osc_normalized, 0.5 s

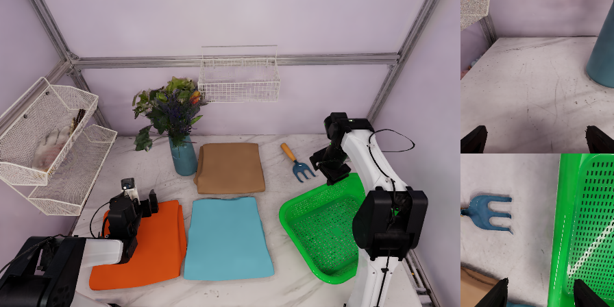R 433 -304 145, 13 -2 -99, -88 -47 -11, 59. L 389 331 90, 92 19 -34, 17 -98 -7, 93. Camera -51 -23 807, 66 4 -75, 2 -100 -3

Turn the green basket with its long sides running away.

[0.001, 0.001, 0.005, -0.008, -0.010, -0.004, -0.25, 0.000, 0.000, 0.000, 0.000, 0.000, 0.000, -1.00]
